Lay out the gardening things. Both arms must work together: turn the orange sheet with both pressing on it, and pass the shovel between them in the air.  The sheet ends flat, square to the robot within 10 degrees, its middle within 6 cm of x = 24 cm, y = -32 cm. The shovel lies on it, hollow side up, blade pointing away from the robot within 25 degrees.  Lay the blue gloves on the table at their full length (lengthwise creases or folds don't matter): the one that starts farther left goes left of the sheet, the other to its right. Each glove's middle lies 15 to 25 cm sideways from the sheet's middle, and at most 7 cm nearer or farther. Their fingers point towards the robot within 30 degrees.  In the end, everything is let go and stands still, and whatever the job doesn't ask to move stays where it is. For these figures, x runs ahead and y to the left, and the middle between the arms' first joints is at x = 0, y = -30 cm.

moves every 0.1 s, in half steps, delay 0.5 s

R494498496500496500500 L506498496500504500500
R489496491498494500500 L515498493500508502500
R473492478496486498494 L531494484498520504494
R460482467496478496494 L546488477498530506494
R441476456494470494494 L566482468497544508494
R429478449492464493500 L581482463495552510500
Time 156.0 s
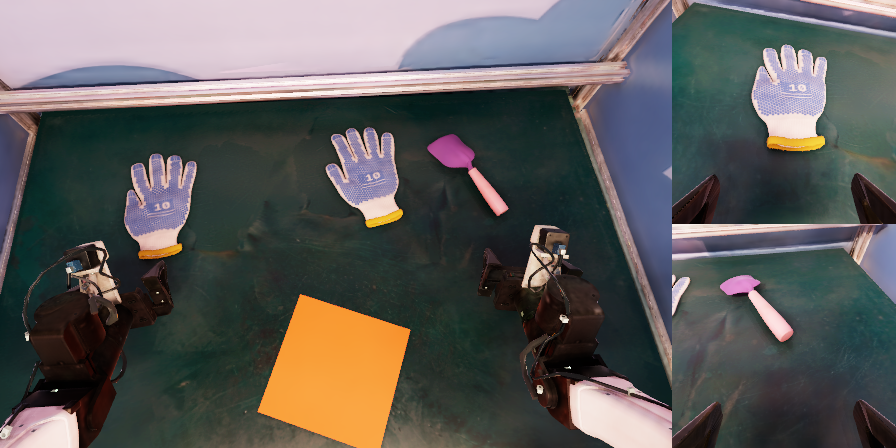C567 R577677311506550587600500493098 L419675302492553584598489516099

R426490443488460493500 L587492456493556512500
R428502437484460493500 L591498452491558511500
R426510433483460491495 L590506448489560511495
R425512431483458491495 L590508448489560511495
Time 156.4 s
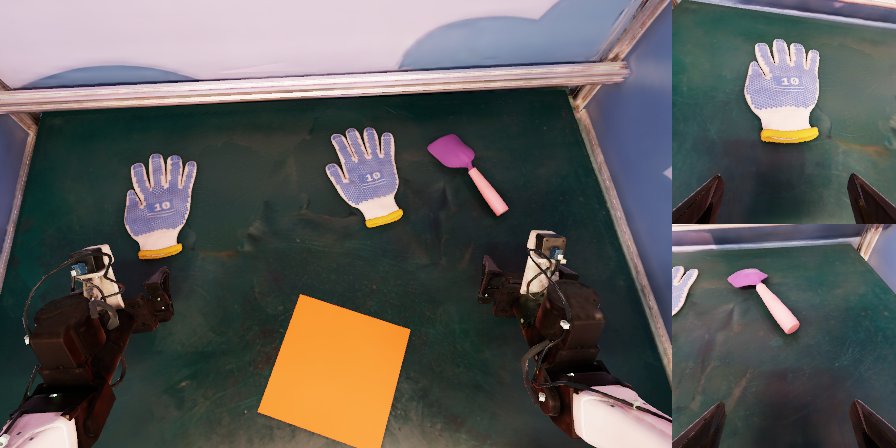C567 R574676308501551586600500499092 L422675300497554584599490509092

R427514431483458491495 L590508448489560511494
R430514431483460491500 L590504450491560511500
R430514431483460491500 L589498452493560510500
R429512431485460491500 L587490456495560510500
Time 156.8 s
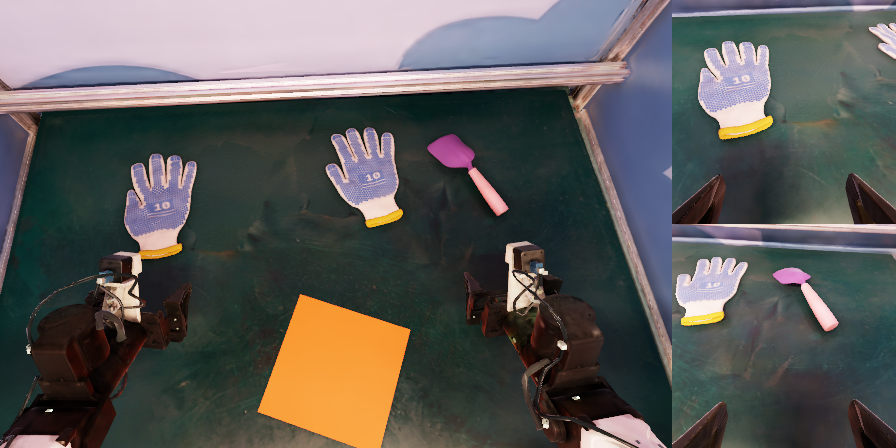C567 R563672301487553583598498517089 L434672295516556581599495484090

R430508433487460491500 L589482462499560508500
R430502435489460491500 L589478462499560508500
R430498439488462493500 L587482460498560506500
R430492443490462495500 L585488458495560508500
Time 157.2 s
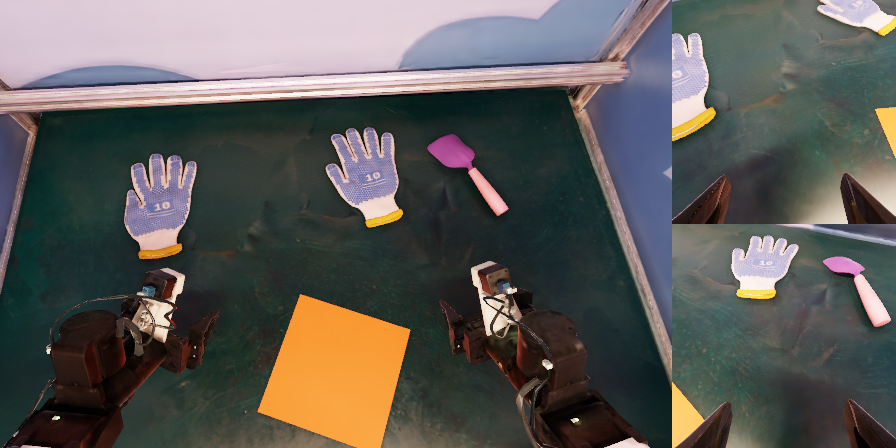C567 R551673291472559575592496538084 L447675287534563570590499457083

R429494449492462495500 L581504457493558508500
R431502451492462495500 L579518455493558508500
R439516456492464495500 L569526459493556508500
R446520464492468497500 L560526466496550506500
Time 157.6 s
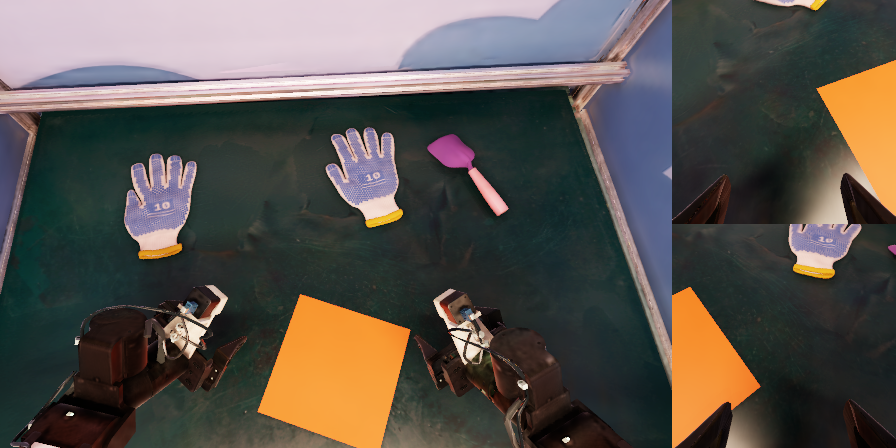C567 R540676280460567563582496557084 L459675281549567556575501434083

R454514475496472500500 L552518475498544502500
R461498487502480504500 L537504484500530498500
R462492491504482506500 L531500486500526498500
R464492494504484506500 L531498488500524498500
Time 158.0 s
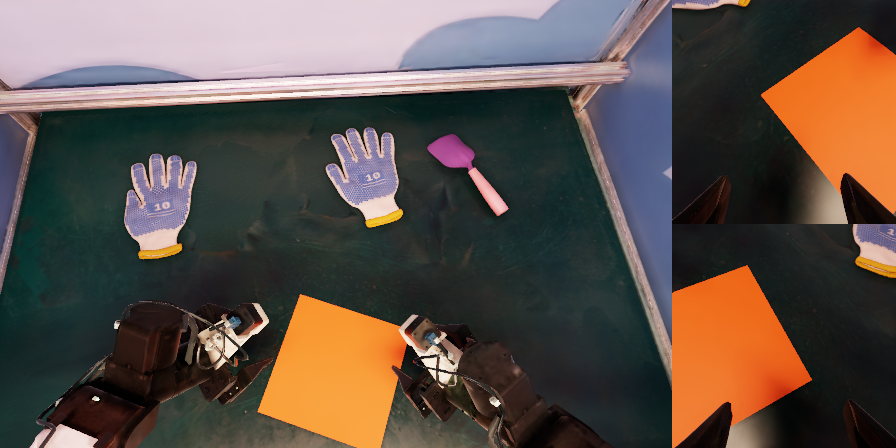C567 R530678271452572550569497572084 L471677275558572538553502415083

R464496492502484504500 L533502488498524498500
R468496492502486504500 L529504488496522498500
R468492496504486506500 L525502486496520498500
R472488500504488506500 L521498489496516496500
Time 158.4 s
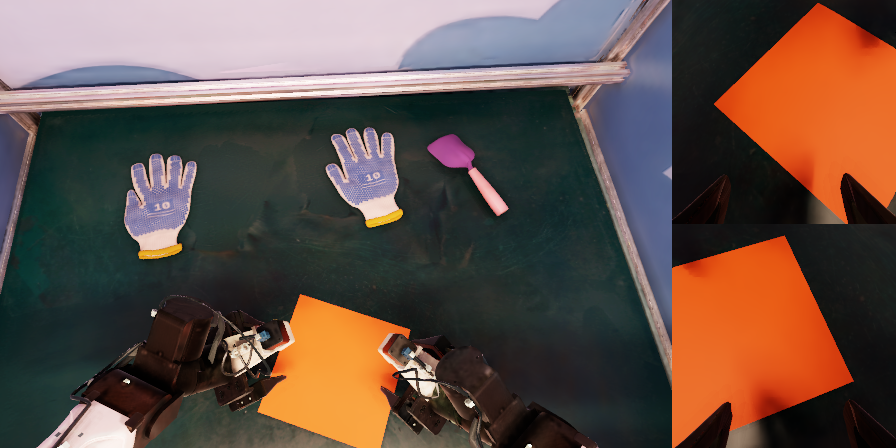C567 R526684265449576539560499580084 L477682271561575525537501407083

R472490498504488506500 L523498490498516496500
R472492496504488506500 L523498490496516496500
R472492496504488506500 L523498490496516496500
R476490498504490504500 L521494491496512496500
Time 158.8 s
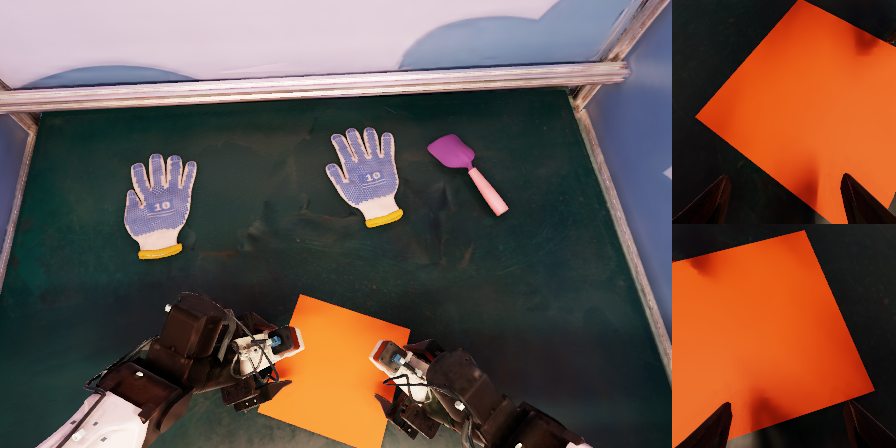C567 R523686263447577535556500583084 L480684270562576520529501404083

R480488501504492504500 L517492493498510496500
R482486501504494504500 L515492493496508496500
R484486503504496506500 L512492495496506496500
R484486503504496506500 L510492495496506496500
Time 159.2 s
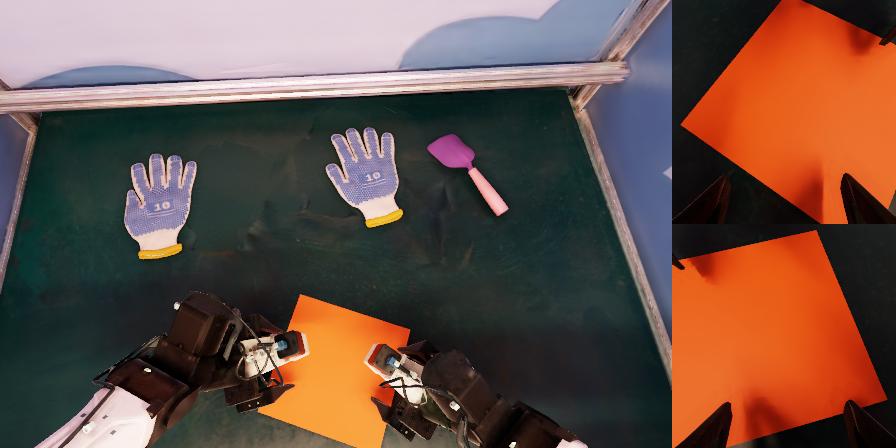C567 R521687262446577533553500585084 L481685269562577516524501403083

R484486503502496504500 L510492495496506496500
R486488503 L510492495498506496500
R490490503 L506496494
R496494502 L502498496
